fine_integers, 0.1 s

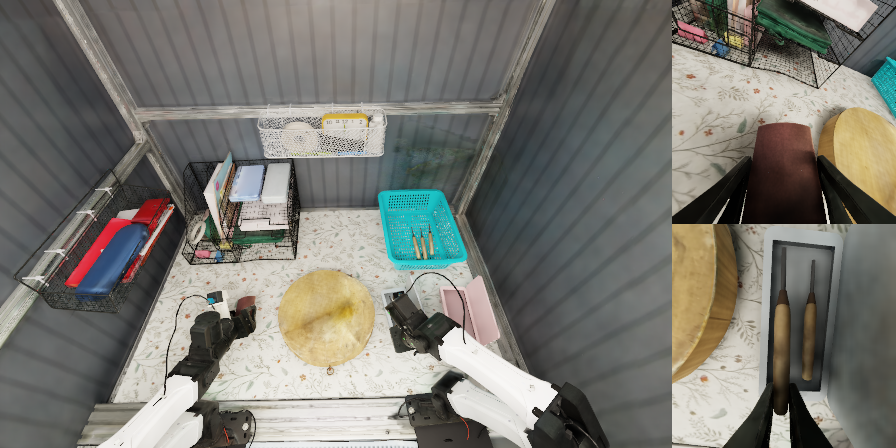R 176 -232 58, 34 -1 -94, 12 -99 5, 14. L 282 243 85, 83 -17 -53, 0 -95 32, 66. Camera -100 -36 899, 65 -3 -76, -8 -100 -3
17561,-23226,5827,30592,2020,5329,1356,28203,24317,8537,25128,2249,13444,6619

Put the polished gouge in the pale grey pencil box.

18513,-23832,6196,30277,1488,5869,0,28193,24319,8523,25128,2249,13444,5014
